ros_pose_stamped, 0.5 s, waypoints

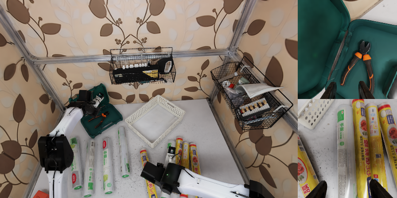R 200 -152 119, 54 -19 -82, -31 -95 1, 65. L 604 268 124, 61 0 -80, -48 -80 -36, 34. Camera -55 -57 869, 70 -3 -72, -7 -100 -2
right_pose: {position: {x: 0.1995, y: -0.1523, z: 0.1186}, orientation: {x: 0.943, y: -0.147, z: 0.295, w: 0.053}}
right_gripper: {position: 0.0654}
left_pose: {position: {x: 0.6039, y: 0.2681, z: 0.1240}, orientation: {x: -0.898, y: 0.302, z: -0.303, w: 0.099}}
left_gripper: {position: 0.0342}

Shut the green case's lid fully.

right_pose: {position: {x: 0.1996, y: -0.1524, z: 0.1187}, orientation: {x: 0.943, y: -0.147, z: 0.295, w: 0.054}}
right_gripper: {position: 0.0660}
left_pose: {position: {x: 0.6204, y: 0.2994, z: 0.2011}, orientation: {x: -0.754, y: 0.438, z: -0.358, w: 0.334}}
left_gripper: {position: 0.0425}
